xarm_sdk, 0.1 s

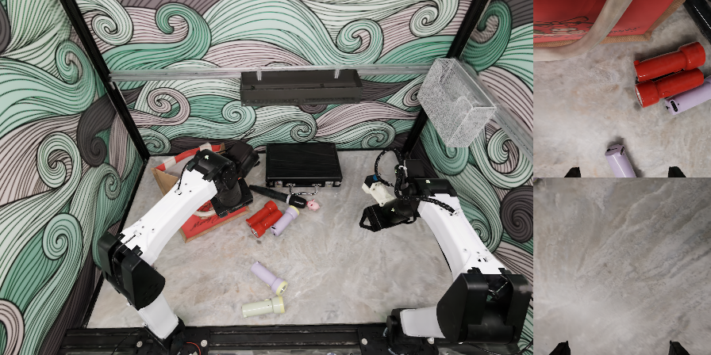R 279 -264 169, 28 29 -92, 37 -91 -18, 58. L 300 129 228, 31 0 -95, 42 -90 13, 51. Camera -161 25 879, 66 2 -75, -1 -100 -3
right.set_servo_cartesian([278.8, -264.4, 168.5, -168.8, -21.1, 17.8])
right.set_gripper_position(530)
left.set_servo_cartesian([300.5, 129.2, 228.1, 172.0, -15.9, 27.1])
left.set_gripper_position(465)

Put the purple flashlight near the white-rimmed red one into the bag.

right.set_servo_cartesian([278.8, -264.4, 168.5, -168.8, -21.1, 17.9])
right.set_gripper_position(537)
left.set_servo_cartesian([268.6, 112.3, 208.9, 172.7, -11.9, 34.1])
left.set_gripper_position(486)
